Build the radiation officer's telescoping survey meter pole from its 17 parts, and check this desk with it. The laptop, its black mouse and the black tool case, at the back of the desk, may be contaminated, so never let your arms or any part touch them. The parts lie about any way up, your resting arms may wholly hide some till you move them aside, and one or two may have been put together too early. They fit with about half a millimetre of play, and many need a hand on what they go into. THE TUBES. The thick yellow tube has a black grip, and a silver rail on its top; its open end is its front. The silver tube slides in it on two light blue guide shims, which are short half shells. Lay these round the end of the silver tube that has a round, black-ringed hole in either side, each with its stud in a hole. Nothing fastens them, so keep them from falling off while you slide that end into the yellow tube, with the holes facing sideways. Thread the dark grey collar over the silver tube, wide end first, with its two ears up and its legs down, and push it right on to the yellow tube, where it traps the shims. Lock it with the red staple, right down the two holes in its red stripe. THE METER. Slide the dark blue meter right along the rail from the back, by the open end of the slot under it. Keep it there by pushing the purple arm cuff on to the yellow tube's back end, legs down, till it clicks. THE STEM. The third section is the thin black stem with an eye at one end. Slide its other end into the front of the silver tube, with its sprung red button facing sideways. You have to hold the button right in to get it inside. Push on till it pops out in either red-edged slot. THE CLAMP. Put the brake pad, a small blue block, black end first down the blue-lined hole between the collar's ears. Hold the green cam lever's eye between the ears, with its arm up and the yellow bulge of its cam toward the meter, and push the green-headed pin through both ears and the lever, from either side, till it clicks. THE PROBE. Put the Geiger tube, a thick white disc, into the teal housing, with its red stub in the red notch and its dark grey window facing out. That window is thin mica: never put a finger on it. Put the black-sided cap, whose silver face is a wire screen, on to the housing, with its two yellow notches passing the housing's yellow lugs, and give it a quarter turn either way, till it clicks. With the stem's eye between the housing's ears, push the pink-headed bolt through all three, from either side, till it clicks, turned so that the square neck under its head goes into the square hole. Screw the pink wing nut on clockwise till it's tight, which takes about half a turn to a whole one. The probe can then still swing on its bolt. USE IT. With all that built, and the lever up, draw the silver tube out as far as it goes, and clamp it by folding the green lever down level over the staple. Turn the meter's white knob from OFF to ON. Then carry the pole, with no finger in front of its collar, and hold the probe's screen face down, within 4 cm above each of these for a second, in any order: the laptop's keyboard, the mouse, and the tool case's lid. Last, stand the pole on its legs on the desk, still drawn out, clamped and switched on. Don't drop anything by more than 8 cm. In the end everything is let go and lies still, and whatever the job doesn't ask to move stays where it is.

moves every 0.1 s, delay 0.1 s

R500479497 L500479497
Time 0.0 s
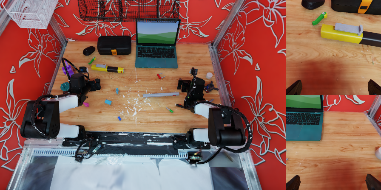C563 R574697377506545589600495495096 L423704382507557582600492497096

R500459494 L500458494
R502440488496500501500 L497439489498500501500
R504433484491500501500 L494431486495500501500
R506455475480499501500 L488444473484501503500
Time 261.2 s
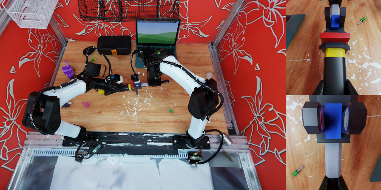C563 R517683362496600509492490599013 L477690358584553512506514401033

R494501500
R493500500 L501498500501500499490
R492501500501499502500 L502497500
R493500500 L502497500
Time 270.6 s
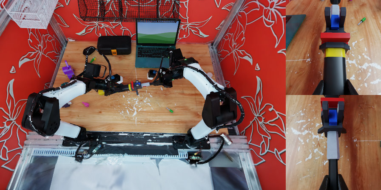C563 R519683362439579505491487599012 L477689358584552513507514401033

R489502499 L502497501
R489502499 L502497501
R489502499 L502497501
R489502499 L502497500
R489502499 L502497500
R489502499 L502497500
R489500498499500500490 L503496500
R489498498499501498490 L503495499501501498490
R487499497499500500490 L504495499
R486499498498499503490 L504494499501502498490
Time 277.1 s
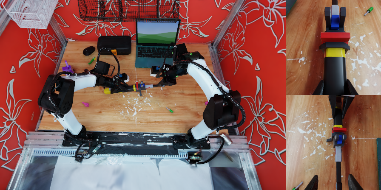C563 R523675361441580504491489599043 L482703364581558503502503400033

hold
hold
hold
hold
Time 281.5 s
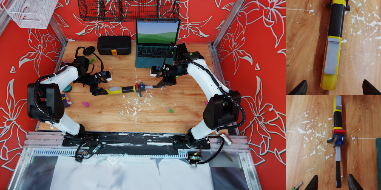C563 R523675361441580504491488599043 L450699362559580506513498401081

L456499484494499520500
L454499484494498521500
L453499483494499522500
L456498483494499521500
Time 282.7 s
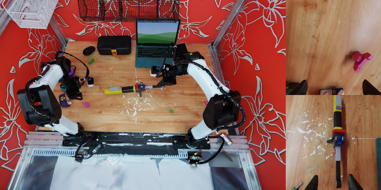C563 R523675361441580504491488599043 L408702354510600499527496404081

L455494484493498520500
L468494488494500516500
L472494489495500514500
L475494491495500512500
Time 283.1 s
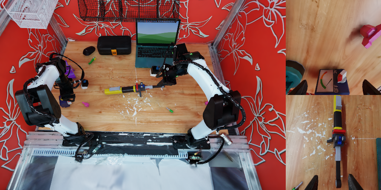C563 R523675361441580504491488599043 L397702351495600495531497405081

L474495491496500512500
L477495492496500511500
L480495494497500510500
L483496494497500509500
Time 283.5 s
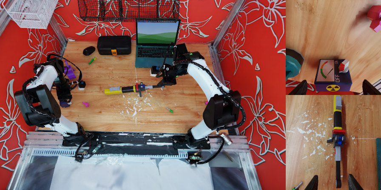C563 R523675361441580504491488599043 L391701349487599493533498406081

L484497494497500508500
L485497494497500507500
L485497494496500507500
L487498494496500506500
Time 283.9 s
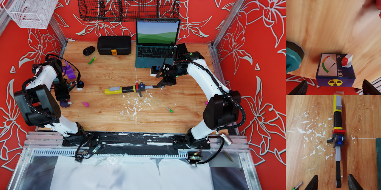C563 R523675361441580504491488599043 L387701349482598493534499406081

L490498495496501505500
L493498495497501504500
L494499496497501504500
L495499496497501503500
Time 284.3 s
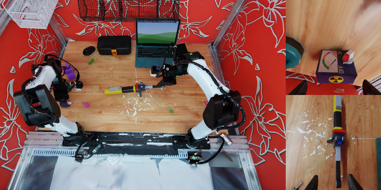C563 R523675361441580504491488599043 L386701349480598492534499406081

L495499495497501503500
L496499496497501503500
L498499496498500502500
L499500497
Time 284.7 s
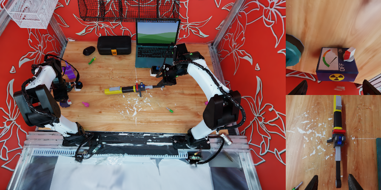C563 R523675361441580504491488599043 L384700348477597491533499406081

L501500498
L501500498
L502500498
L502500498
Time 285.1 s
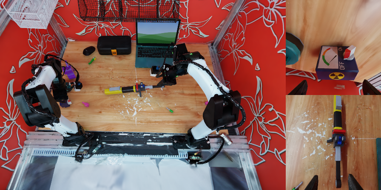C563 R523675361441580504491488599043 L384700348476597491533499406081

hold
hold
hold
hold
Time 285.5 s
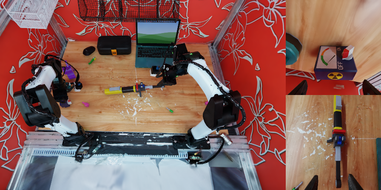C563 R523675361441580504491488599043 L384700347477597490533498406081

hold
L499511500
L498520499500501500500
L497526499
L496522503
L494518506
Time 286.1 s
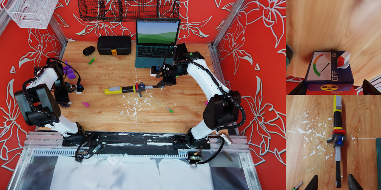C563 R523675361441580504491488599043 L385705345477597488533496406081

L493515507503501501500
L493514505
L494512505
L495512504
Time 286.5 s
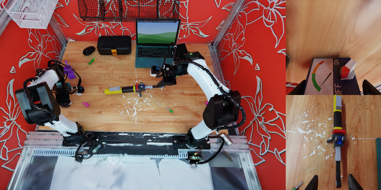C563 R523675361441580504491488599043 L384709346477597488533497406081

L495512504
L495512503
L495511503
L496508503
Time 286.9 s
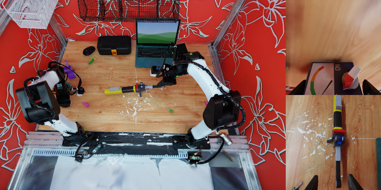C563 R523675361441580504491488599043 L383712346477597489533497406081

L497506503
L497505503
L497504502
L498504502
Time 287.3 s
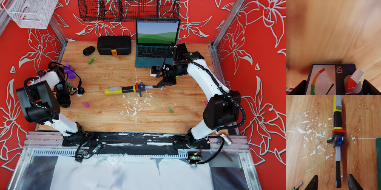C563 R523675361441580504491488599043 L383713346477597490532498405081

L498503501
L499502501
hold
hold
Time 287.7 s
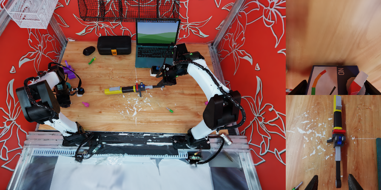C563 R523675361441580504491488599043 L382714347476597490532498405081

hold
hold
L500500499500500500478
L500500500500500500478
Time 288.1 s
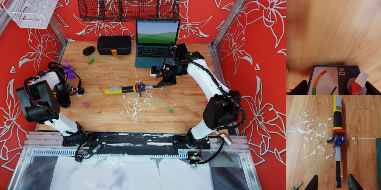C563 R523675361441580504491488599043 L382714347476597490532498405076

L500500500500500500488
L500500500500500500494
L500500500500500500494
L500500500500500500494
L500500500500500500504
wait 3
L502484500
L503469500500500499500
L522459498500503491500
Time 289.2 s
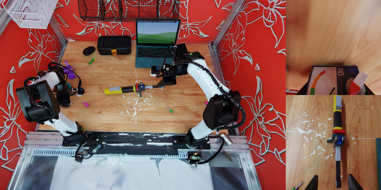C563 R523675361441580504491488599043 L383713346477597489532497405065

L540452498502505485500
L551457494502506481500
L557465490500507479500
L554472489499506479500
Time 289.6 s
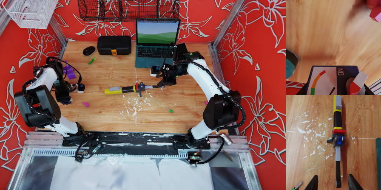C563 R523675361441580504491488599043 L391703346487599492527495404065

L553475490499506479500
L554474492501505479500
L552474494502505480500
L553474494502505479500
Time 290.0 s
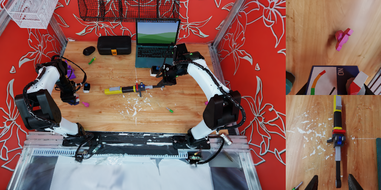C563 R523675361441580504491488599043 L405699344504599489519488402065

L554475494502505479500
L551477494501504479500
L553479493501504479500
L554479493501503478500
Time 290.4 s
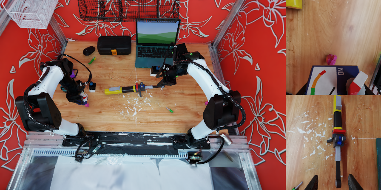C563 R523675361441580504491488599043 L419695342520597488509485402065

L552480494502503479500
L554482492501503478500
L555484491500503477500
L552486490499503478500
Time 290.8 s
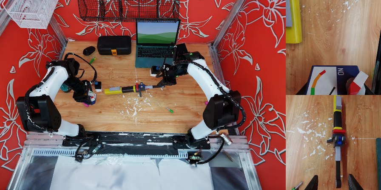C563 R523675361441580504491488599043 L433693341535593486501485401065

L553487492500503477500
L555488494501503476500
L552488495502503477500
L553488497502503476500
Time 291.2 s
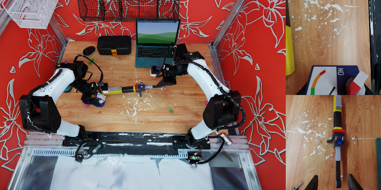C563 R523675361441580504491488599043 L447693337549585481492483402065

L554488498502503475500
L552489498502503476500
L553491498501503475500
L554492499501503475500
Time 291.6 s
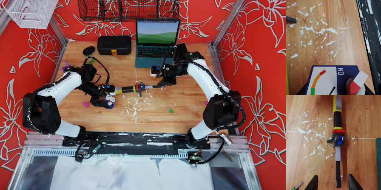C563 R523675361441580504491488599043 L461693335562575478483485402065

L552493499500503476500
L553495500500504475500
L554495501500504474500
L552495501501504474500
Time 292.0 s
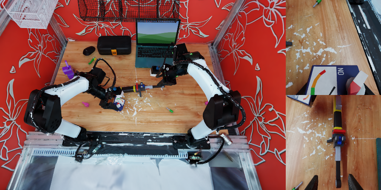C563 R523675361441580504491488599043 L474696332572564474476488404065

L553495501501505474500
L553495502502505473500
L553495502502506473500
L550495501502506474500
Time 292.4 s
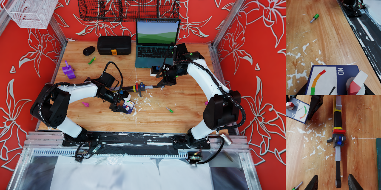C563 R523675361441580504491488599043 L487702330581551470471491405065

L547492503502506475500
L542488503503506476500
L536486503504506478500
L529482501504505481500
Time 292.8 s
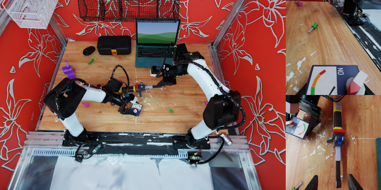C563 R523675361441580504491488599043 L499707329586539467467493406065

L521484500504505484500
L515487499503505487500
L510491498502505490500
L508493496502505492500
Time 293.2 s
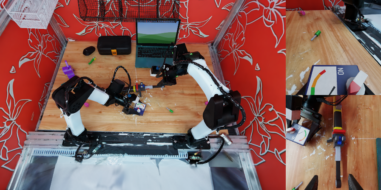C563 R523675361441580504491488599043 L503708330589532468467498406065

L507493495502505492500
L507494494501505493500
L507496494501505493500
L507493494501505493500
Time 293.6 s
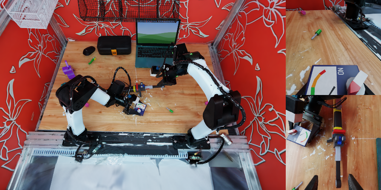C563 R523675361441580504491488599043 L504710331590531468467499406065

L507490494501505493500
L506488493501505494500
L505488493501505494500
L505489493501505494500
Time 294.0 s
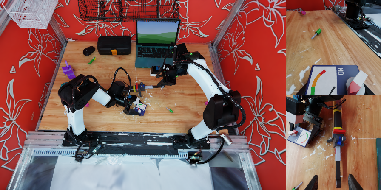C563 R523675361441580504491488599043 L504711331590530468467499406065

L505488493501505494500
L505490495501504495500
L503493497500503497500
L501496499
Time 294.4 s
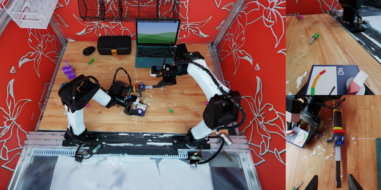C563 R523675361441580504491488599043 L505709329590526465464501407065

L501498500
L501498501
L501499502
L501499502
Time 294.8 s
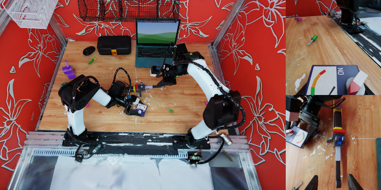C563 R523675361441580504491488599043 L505708329590525464462501407065

L501499502
L501499502
L501499502
hold
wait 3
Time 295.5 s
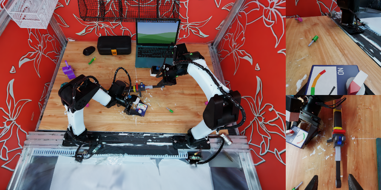C563 R523675361441580504491488599043 L506708329590525464462501407065

hold
hold
L500503501
L500506501500500498500
L501507501
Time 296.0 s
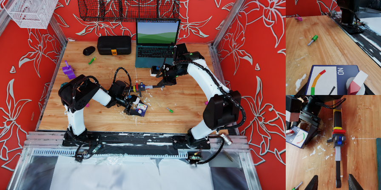C563 R523675361441580504491488599043 L506708329590525464462501407065

L501510500
L500509499499500497500
L500508499499500497500
L499506497
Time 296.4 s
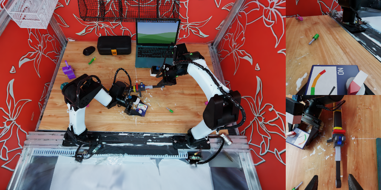C563 R523675361441580504491488599043 L506710330590524464463502407065

L498504496
L497503495
L497504495
L496505494
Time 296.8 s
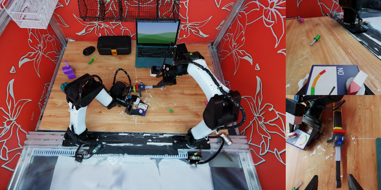C563 R523675361441580504491488599043 L507710330591522465463503407065

L496506494
L497505495
L498503498
L499503499
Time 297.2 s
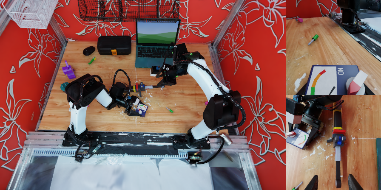C563 R523675361441580504491488599043 L506710329591521464462502407065

L499503499
L499503500
L499503500
L499503500
